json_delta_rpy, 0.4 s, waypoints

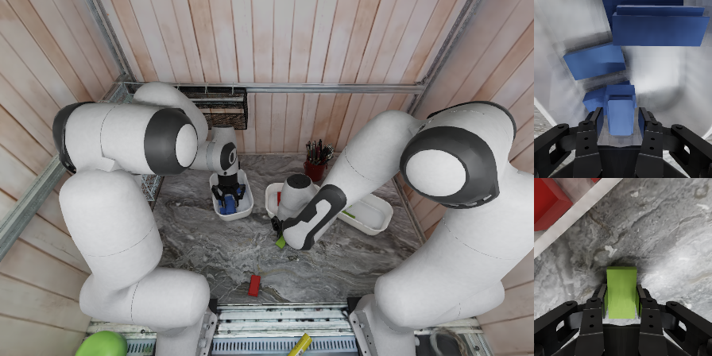R 269 -15 24, -8 8 -99, -65 -76 0, 29. L 408 201 60, -36 0 -93, 2 -100 -1, 40. Camera -125 58 879, 63 -1 -77, -1 -100 0

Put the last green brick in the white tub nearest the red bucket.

{"right": {"position": {"x": 1.6, "y": -8.4, "z": 37.8}, "rotation": {"roll": 0.0, "pitch": 0.1, "yaw": -0.1}, "grip": 0.00}, "left": {"position": {"x": -12.1, "y": -8.0, "z": 29.3}, "rotation": {"roll": 0.0, "pitch": 0.0, "yaw": -0.4}, "grip": 0.57}}
